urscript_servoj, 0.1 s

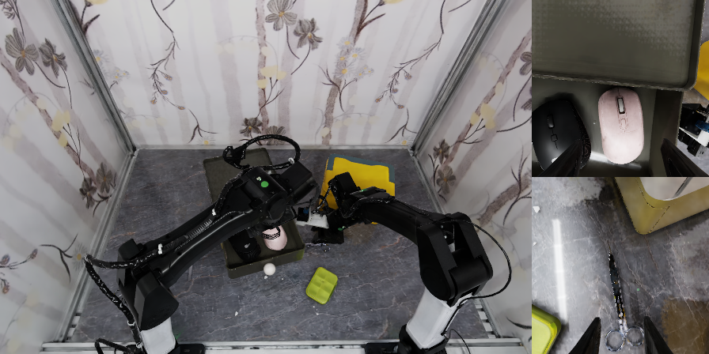R joints 21 104 68 -39 -25 -60, 320 -104 63, 5 47 -88, 100 -10 0, 37. L joints -51 102 105 -78 -17 -73, 279 46 233, 41 1 -91, 38 -91 16, 68. Camera -119 61 886, 63 -1 -78, -1 -100 1
servoj([0.3589, 1.8084, 1.1788, -0.6858, -0.4344, -1.0498]) # right
rq_move(155) # right
servoj([-0.8931, 1.7717, 1.8391, -1.3690, -0.3031, -1.2781]) # left
rq_move(72) # left

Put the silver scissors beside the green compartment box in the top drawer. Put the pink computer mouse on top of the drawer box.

servoj([0.3543, 1.8354, 1.1507, -0.6110, -0.4347, -1.0629]) # right
rq_move(158) # right
servoj([-0.9130, 1.7744, 1.8022, -1.3108, -0.3069, -1.3075]) # left
